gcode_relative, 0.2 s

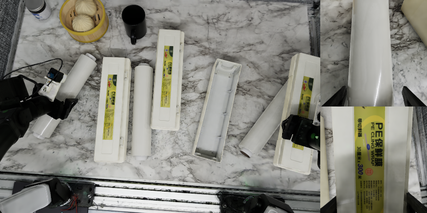R 241 -384 154, 33 -7 -94, -22 -98 0, 83. L 315 335 43, 52 -25 -82, -43 -90 0, 77. Camera 143 -1 780, 21 2 -98, 7 -100 0

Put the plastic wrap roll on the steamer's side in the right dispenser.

T1 G91 G1 X0.0 Y0.0 Z0.0 A0.0 B0.0 C0.0 S69.4
T2 G91 G1 X-0.3 Y0.0 Z-7.3 A-0.6 B1.1 C0.0 S76.1
